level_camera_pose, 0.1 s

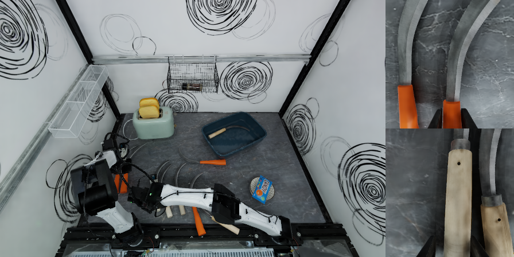R -177 861 267, -16 95 27, 97 11 21, 34. L -361 854 432, -4 97 26, 99 0 14, 19. Camera 883, 0 76 65, 100 0 0
R456715317484595527597511521034 L410714358496597526599500514019

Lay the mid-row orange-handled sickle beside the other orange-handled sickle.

R455717319484595527598512518031 L410717357497597525599500514000
